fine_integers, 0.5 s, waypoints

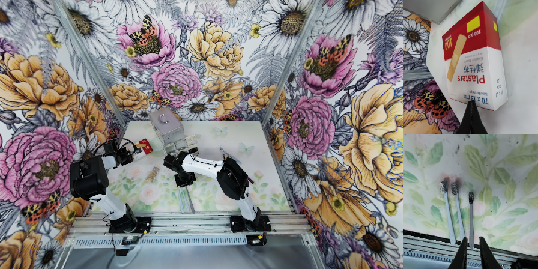R 183 27 79, -5 -2 -100, 32 -95 1, 19. L 409 412 54, 70 -6 -71, -68 -36 -64, 0. Camera -149 -51 902, 65 -1 -76, -1 -100 0
18305,2662,7907,30841,4995,-860,1900,40920,41203,5386,-21172,14930,-9238,0

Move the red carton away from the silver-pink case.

18673,3161,2735,30840,4994,-767,1757,39946,41816,4246,-21323,15107,-9137,0
